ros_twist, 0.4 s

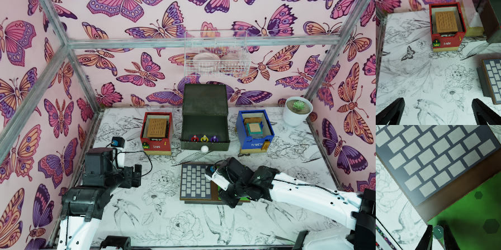R 194 -51 118, 23 31 -92, 80 -60 0, 15. L 233 282 256, 71 -9 -70, -13 -99 -1, 86. Camera -123 71 906, 64 0 -77, -1 -100 -1

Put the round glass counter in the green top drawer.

right_twist: {linear: {x: 0.132, y: 0.057, z: 0.104}, angular: {x: 0.05, y: -0.07, z: -0.12}}
right_gripper: {position: 0.011}
left_twist: {linear: {x: 0.000, y: 0.000, z: 0.000}, angular: {x: 0.00, y: 0.00, z: 0.00}}
left_gripper: {position: 0.086}
